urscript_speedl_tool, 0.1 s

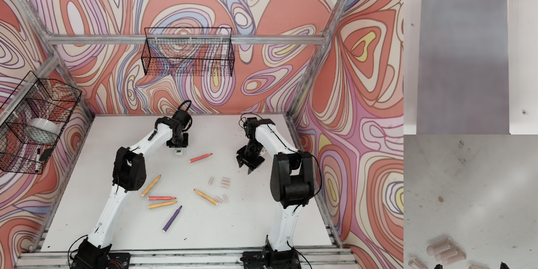R 187 795 461, -12 98 -13, 68 -1 -74, 44. L -115 858 636, 0 95 32, 100 0 0, 40. Camera 878, 0 77 63, 100 0 0

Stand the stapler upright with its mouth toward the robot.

speedl(in_tool([0.000, 0.000, 0.000, 0.00, 0.00, 0.00]), a=5) # right
rq_move(135) # right
speedl(in_tool([-0.009, -0.008, 0.011, 0.00, -0.01, 0.03]), a=5) # left
rq_move(255) # left
